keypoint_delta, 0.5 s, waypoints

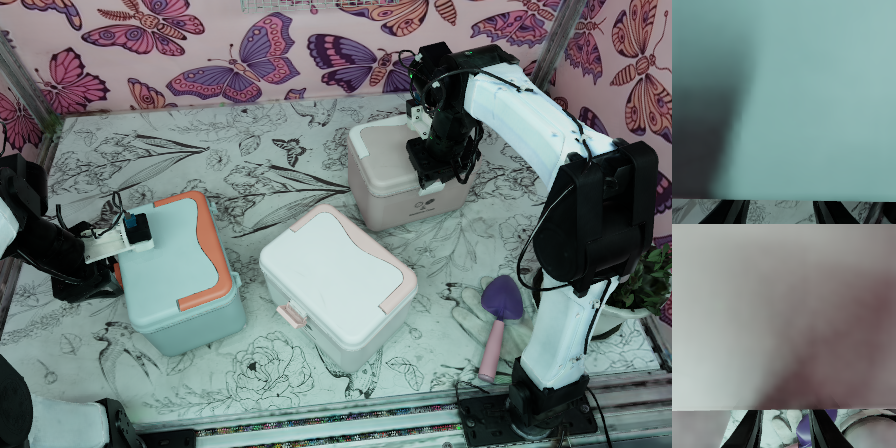R 166 632 514, -1 99 10, 95 -2 32, 31. L -345 655 335, 26 96 11, 40 0 -92, 43. Camera 782, 0 83 56, 100 0 0

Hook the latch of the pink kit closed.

R509528483487491539479494535 L502502499505496512515498488
